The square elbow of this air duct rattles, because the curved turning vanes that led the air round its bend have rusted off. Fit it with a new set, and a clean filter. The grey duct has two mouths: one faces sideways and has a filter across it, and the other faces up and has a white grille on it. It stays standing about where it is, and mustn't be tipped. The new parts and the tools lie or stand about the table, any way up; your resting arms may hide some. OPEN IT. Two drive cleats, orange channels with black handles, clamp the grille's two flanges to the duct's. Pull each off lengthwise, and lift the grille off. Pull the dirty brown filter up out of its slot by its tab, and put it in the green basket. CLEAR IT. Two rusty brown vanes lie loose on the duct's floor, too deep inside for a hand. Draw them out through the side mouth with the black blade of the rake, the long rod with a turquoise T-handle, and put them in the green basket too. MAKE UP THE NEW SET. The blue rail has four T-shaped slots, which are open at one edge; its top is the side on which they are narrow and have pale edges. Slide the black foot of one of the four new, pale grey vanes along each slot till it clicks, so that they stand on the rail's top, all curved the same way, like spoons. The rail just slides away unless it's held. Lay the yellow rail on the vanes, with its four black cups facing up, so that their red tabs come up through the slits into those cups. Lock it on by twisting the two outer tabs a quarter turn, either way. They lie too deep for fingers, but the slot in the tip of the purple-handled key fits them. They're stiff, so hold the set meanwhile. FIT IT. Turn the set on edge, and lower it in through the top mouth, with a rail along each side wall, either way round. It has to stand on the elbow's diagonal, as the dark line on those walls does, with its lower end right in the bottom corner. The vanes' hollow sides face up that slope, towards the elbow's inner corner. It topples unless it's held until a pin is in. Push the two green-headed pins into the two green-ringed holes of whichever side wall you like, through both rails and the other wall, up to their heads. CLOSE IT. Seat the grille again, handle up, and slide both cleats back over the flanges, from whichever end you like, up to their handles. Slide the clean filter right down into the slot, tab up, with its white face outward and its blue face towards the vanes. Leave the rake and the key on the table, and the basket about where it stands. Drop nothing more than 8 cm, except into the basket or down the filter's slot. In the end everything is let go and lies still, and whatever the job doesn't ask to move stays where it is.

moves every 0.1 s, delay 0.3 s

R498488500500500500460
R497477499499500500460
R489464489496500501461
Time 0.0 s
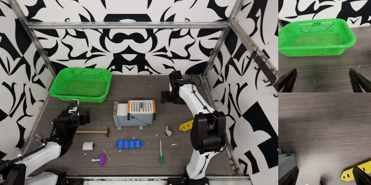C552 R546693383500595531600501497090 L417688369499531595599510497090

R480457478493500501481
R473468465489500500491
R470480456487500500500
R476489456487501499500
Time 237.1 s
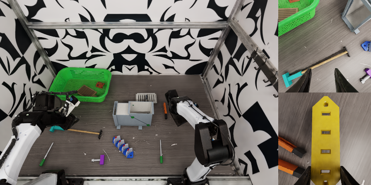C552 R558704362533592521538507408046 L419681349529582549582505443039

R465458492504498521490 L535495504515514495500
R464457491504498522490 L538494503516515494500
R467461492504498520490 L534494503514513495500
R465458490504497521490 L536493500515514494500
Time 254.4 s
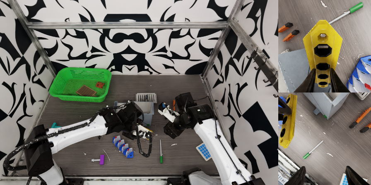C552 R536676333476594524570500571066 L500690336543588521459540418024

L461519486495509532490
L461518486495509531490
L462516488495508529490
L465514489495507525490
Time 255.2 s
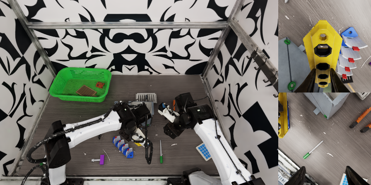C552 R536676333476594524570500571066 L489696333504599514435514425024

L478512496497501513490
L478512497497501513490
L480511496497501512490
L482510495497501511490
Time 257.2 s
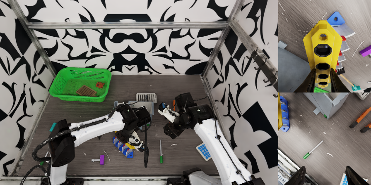C552 R536676333476594524570500571066 L481699331487599511431499427023

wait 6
L496500494
L491500487
L487500484500501500490
L490494486
L495494488502500497490
L500498493502500497490
L502500497502499497490
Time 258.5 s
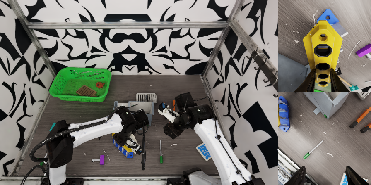C552 R536676333476594524570500571066 L476702328484598510431496428023

L502501498502499498490
L501503497
L502506497
L502509496
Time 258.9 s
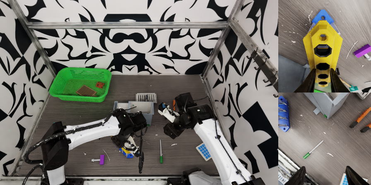C552 R536676333476594524570500571066 L476702327486598512431498428023

L502512496
L502512496
L502512497
L502512497
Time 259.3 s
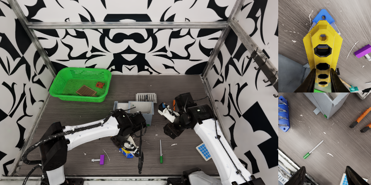C552 R536676333476594524570500571066 L476702327487598513431500428023

L502512496
L501512496
L501512496
L501512496
L501512496
L501512496
L501508496
L501504496
L502500496499498501490
L502497496499498502490
L502497496
L502497497
L502497497
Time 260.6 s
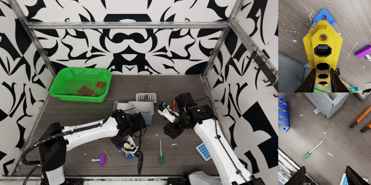C552 R536676333476594524570500571066 L475702327487598513431500428023

L502497497
L503497497
L503497497
L503498498
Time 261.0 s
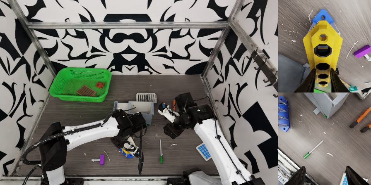C552 R536676333476594524570500571066 L475702326486598513431499428023

L502498499
hold
hold
hold
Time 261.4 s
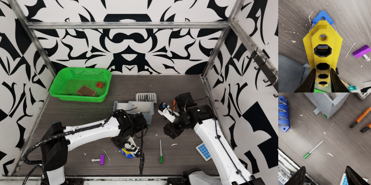C552 R536676333476594524570500571066 L476702326485598512431499427023

hold
L500502500
L500503500501500499490
L500505500
L500507500
L499509500
L498510499
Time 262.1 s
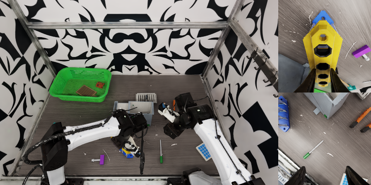C552 R536676333476594524570500571066 L476702326485598512432499427023

L499511499
L499511500
L499509500
L499507500
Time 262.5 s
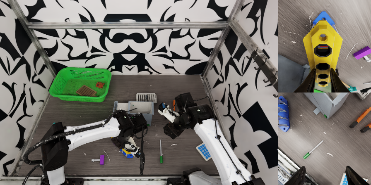C552 R536676333476594524570500571066 L476703326485598513432499427023

L499506500
L499506499
L499506499
L499504500
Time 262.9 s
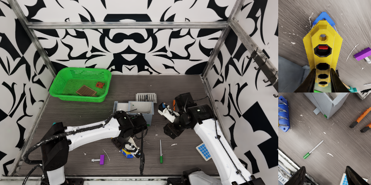C552 R536676333476594524570500571066 L476704326486598513432500427023

hold
hold
hold
hold
